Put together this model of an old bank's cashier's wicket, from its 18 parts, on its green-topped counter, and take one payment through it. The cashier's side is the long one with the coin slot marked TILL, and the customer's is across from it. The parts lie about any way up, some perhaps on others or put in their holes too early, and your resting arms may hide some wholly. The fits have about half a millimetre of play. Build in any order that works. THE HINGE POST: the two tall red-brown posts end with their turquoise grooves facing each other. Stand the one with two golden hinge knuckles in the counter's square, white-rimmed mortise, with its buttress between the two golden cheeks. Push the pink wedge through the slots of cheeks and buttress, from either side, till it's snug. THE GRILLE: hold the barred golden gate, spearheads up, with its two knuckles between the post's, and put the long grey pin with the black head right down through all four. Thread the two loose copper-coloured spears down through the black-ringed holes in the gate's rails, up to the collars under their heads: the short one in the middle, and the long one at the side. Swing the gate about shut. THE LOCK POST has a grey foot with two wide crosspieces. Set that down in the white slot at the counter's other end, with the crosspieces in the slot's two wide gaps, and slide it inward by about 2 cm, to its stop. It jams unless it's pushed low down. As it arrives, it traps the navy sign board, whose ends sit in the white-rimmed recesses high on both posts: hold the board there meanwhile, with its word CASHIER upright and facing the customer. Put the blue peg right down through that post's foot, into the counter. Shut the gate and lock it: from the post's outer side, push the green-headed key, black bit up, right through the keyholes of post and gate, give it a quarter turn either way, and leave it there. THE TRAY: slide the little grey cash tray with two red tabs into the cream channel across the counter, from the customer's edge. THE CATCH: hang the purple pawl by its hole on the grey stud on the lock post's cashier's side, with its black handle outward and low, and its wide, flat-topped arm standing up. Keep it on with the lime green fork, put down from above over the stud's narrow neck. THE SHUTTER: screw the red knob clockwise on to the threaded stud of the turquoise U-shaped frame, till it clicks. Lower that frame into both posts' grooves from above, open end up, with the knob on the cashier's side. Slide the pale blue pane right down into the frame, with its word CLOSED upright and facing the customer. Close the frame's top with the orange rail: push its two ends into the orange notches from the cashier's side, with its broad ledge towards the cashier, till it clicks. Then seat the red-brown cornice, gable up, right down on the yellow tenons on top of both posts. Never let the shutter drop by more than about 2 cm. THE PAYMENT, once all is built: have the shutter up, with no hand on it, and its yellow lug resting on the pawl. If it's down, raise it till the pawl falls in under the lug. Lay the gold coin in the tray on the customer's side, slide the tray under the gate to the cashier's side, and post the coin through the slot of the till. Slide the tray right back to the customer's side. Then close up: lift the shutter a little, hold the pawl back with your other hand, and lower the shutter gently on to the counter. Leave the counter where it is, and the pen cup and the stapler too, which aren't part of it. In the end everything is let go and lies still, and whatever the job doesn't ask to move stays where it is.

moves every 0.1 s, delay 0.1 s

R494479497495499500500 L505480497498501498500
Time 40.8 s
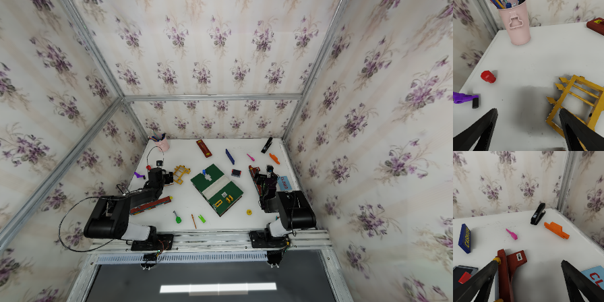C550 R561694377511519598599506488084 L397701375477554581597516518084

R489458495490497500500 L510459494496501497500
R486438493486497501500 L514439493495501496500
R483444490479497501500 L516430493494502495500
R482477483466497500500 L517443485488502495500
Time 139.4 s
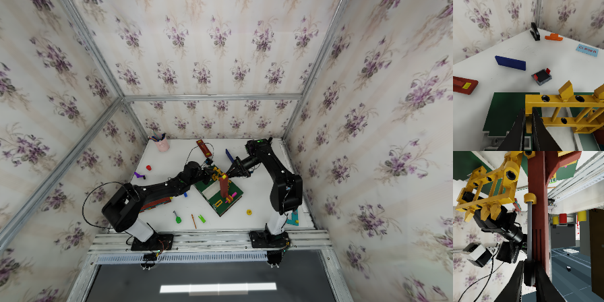C550 R500659344417547469534498406014 L482686370565546560568500426008

L502493503
L501493504
L501494504
L501494504
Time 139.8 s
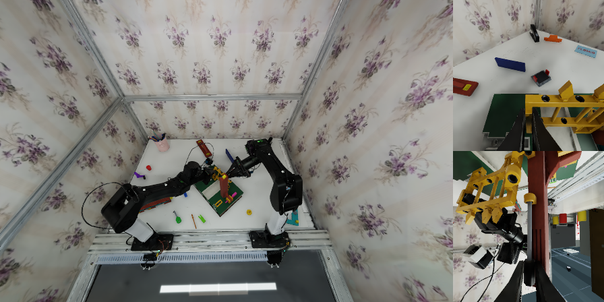C550 R500659344417547469534498406014 L483685370566546560567500426008

L501495503
L500496503
L500497502
L500497502
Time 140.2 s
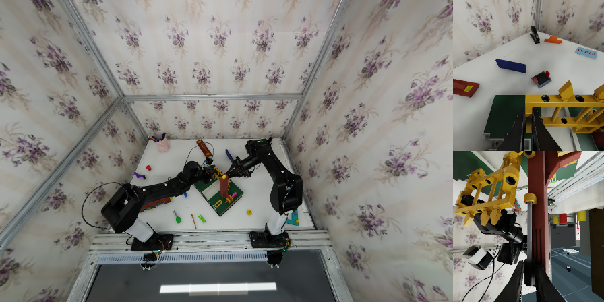C550 R500659344417547469534498406014 L483685370566545561568501426008

L500498501
hold
hold
hold
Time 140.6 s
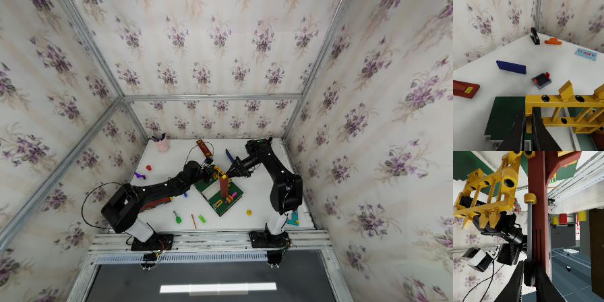C550 R500659344417547469534498406014 L483684370566544561568501426008

hold
L499501498501500498493
L499500497502500496493
L498501495503500495493
L496505493502499494493
L496507494501499496493
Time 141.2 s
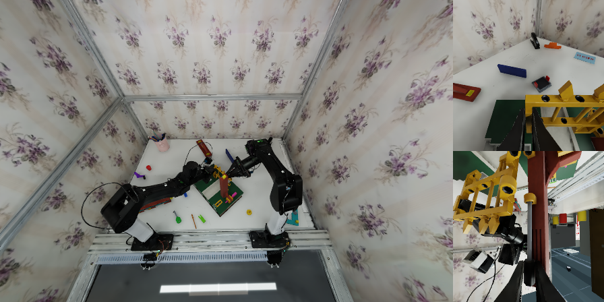C550 R500659344417547469534498406014 L483683370567539563568501427008

L497505496
L496504494
L494506491
L494509491
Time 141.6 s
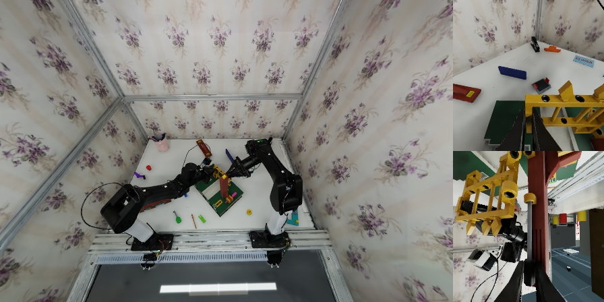C550 R500659344417547469534498406014 L482682370568536564568500427008

L494509490
L494510490
L494511490
L495511492
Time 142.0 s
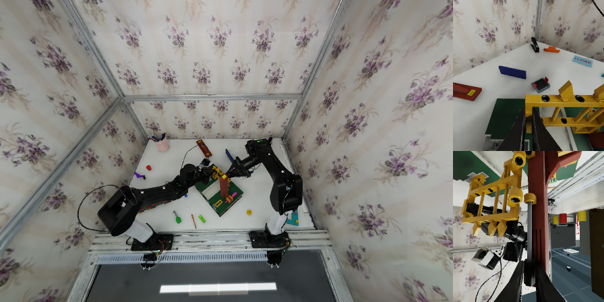C550 R500659344417547469534498406014 L481681369568535564568500427008

L497511494
L497512494
L497512494
L497512494
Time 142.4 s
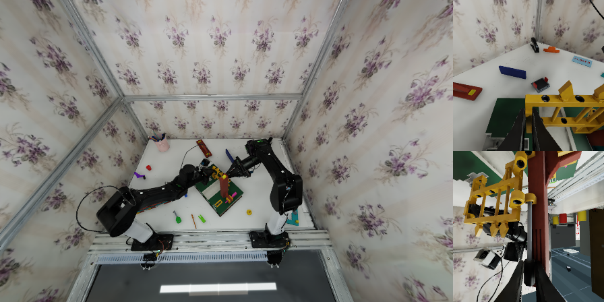C550 R500659344417547469534498406014 L481681368568535564568500427008

L498509495
L499505497
L500501499
hold
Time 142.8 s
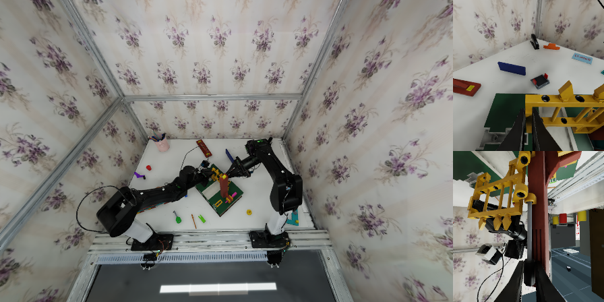C550 R500659344417547469534498406014 L480684367568537563568499427008

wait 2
L501503499
L501506499500501500493
L501508499
L501510500
L501510501
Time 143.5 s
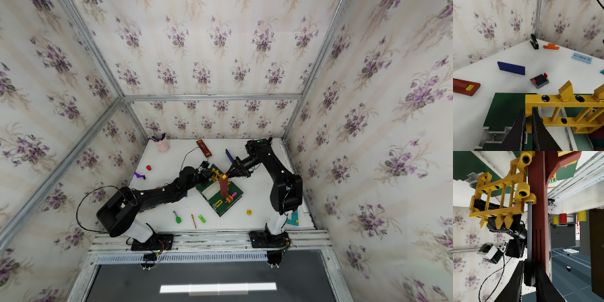C550 R500659344417547469534498406014 L480684366568536564568499427008

L501510501
L501510501
L501511501
L501511500
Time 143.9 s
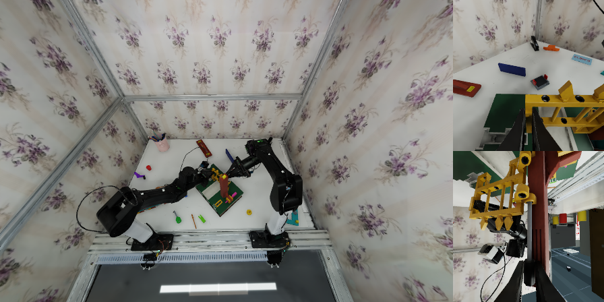C550 R500659344417547469534498406014 L480683367568535564569500427008

L501512500
L500511500
L500507500
L501502500
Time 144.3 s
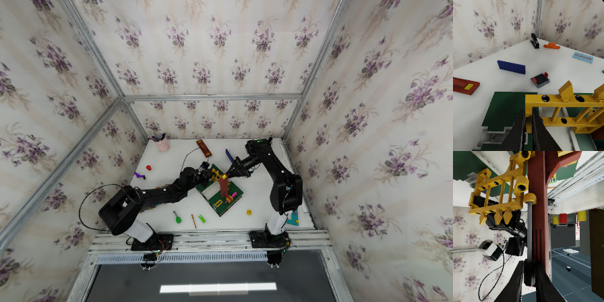C550 R500659344417547469534498406014 L480686367568536564569499427008

L500502499
L500502499
L500502499
L500502499
hold
L500502499
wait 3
L499502499502501500493
L499502498503501498493
L498503497504501497493
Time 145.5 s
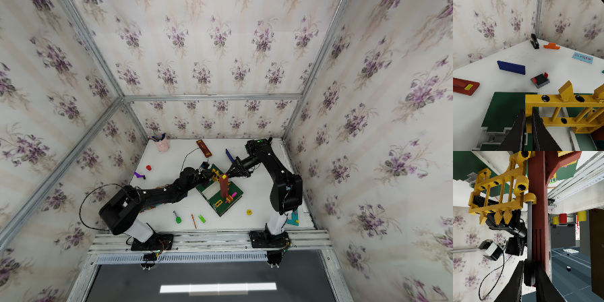C550 R500659344417547469534498406014 L480686367568535564568499427008

L497504497504501497493
L496504497504501497493
L496505497504501497493
L496505496504501497493
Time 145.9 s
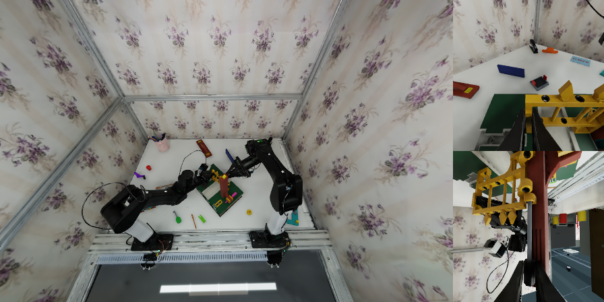C550 R500659344417547469534498406014 L480686366570528565568500426008

L496505496504501496493
L495504496503500495493
L495503495502500494493
L496502497500500496493
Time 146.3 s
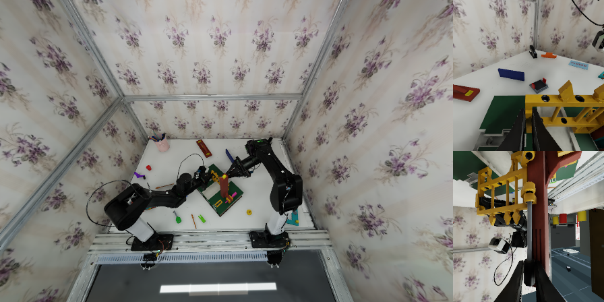C550 R500659344417547469534498406014 L479686364572520566568501426008

L497502498
L499501499
hold
hold
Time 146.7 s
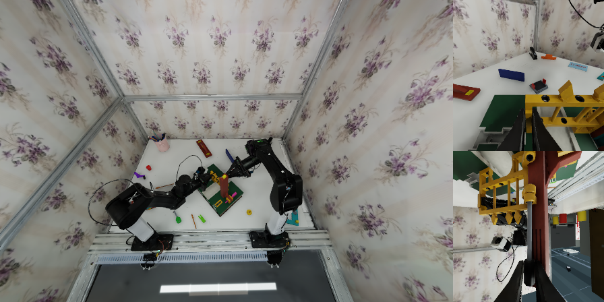C550 R500659344417547469534498406014 L479686364572519567568500427008

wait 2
R500503500
R500505500
R500507500
R500508501
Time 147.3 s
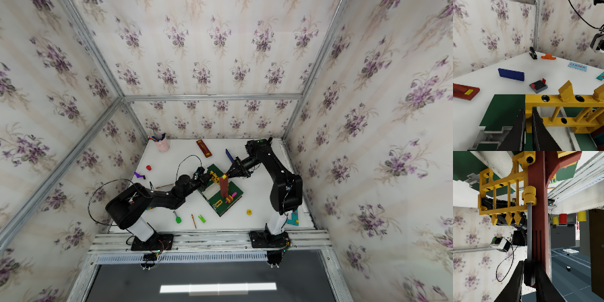C550 R500660344417547469534498406014 L479686364572519566568499426008

R499509501
R499509501
R499512501
R499515501
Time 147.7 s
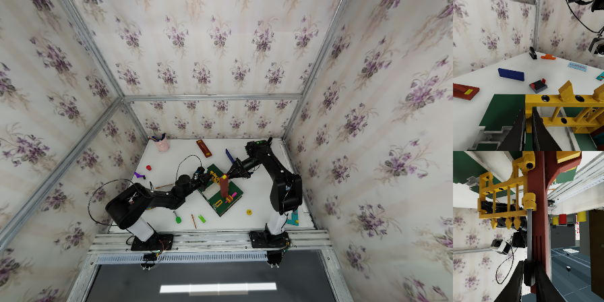C550 R500661344417547469534498406013 L479686364572519566568499426008

R499518502
R499521502
R499522502
R499523503
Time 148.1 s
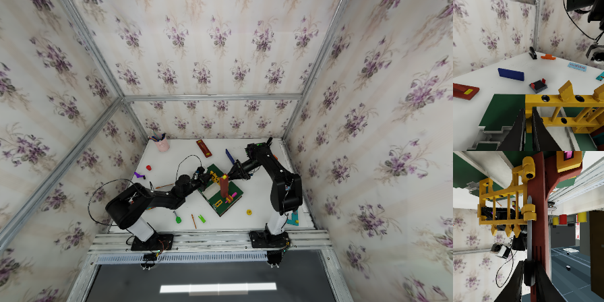C550 R501665344417546469534498406013 L479686364572519566568499426008

R498522502
R498521503
R498520503
R498519503
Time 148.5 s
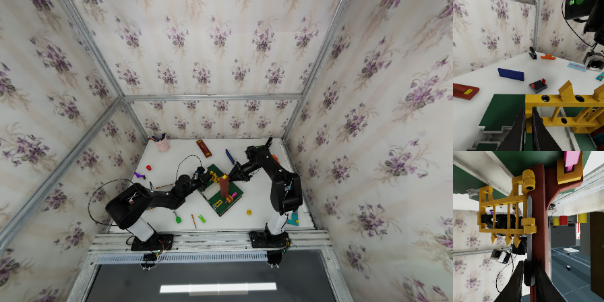C550 R501669344416545469534498406014 L479686364572519566568498426008

R498519503
R498519503
R498520503
R499521503
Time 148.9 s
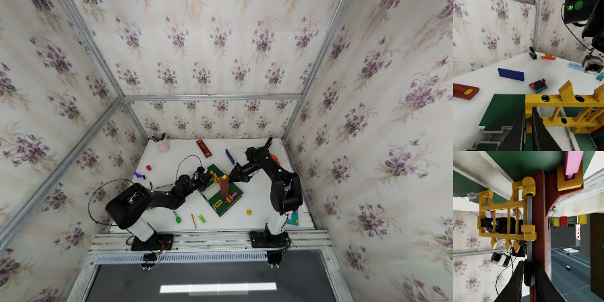C550 R501671344416545469534499406014 L479686364572519566568498426008

R499521503
R499521504
R499520503
R499520503
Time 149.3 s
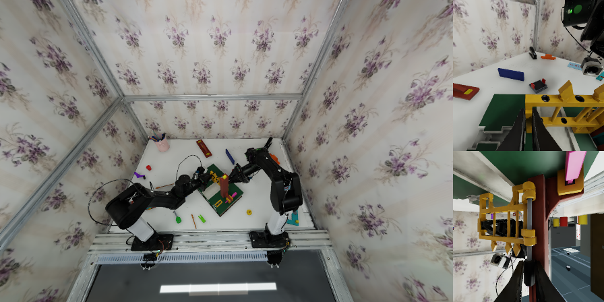C550 R501673344416545470533499406014 L479686364572519566568499426008

R499520503
R499520503501499497490
R499519503501499497490
R499519503501499497490
R499519503501499497490
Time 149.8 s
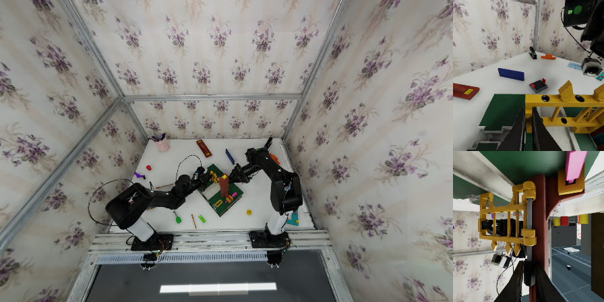C550 R501673344416544470533499406014 L479686364572519566568499426008

R499519503501499497490
R499519503501499497490
R499519503501498496490
R499519503501498496490
R499519503501498496490
R499518503501499497490
R499518503501499497490
R499518503501498497490
R499518502501498496490
R499518502501498496490
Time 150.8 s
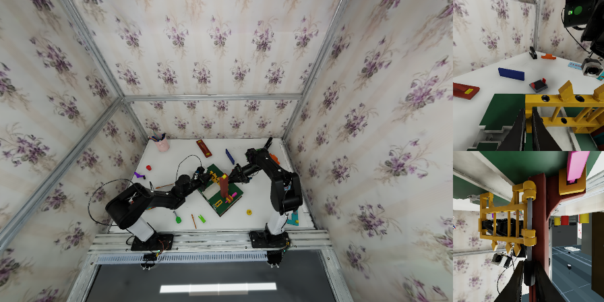C550 R501673344415543470532498405014 L478687364572519566568499426008

R499518502501498496490
R499518502501498496490
R499518502501498496490
R499518502501498496490
R499518502501498496490
R499512501501499498490
R500505500500500500490
R500505500 L500500501501500499527
R500506500 L500500501501500499527
R500506500 L500500501500500499519
R500506500
R500506500
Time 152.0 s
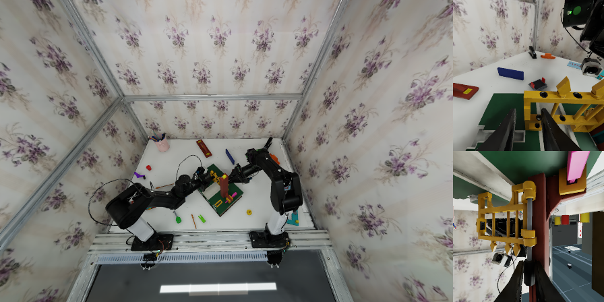C550 R501673344415543470532498405014 L479687364573520566567498426033

R500506500
R500506500 L500498501
R500506500 L500497501
R500506500 L492495494
R500506500 L485495489
